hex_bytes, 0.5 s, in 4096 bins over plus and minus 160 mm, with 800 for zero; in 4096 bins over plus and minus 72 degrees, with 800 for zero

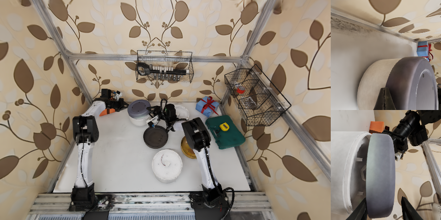R -101 731 640, -88 11 46, -11 -99 2, 48. L -265 766 717, 71 56 43, 65 -76 -9, 0. Camera 863, 2 75 66, 100 -2 0

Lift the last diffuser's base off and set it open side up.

7EB84D82D8017F17F67DA8008008008088017FEFFF
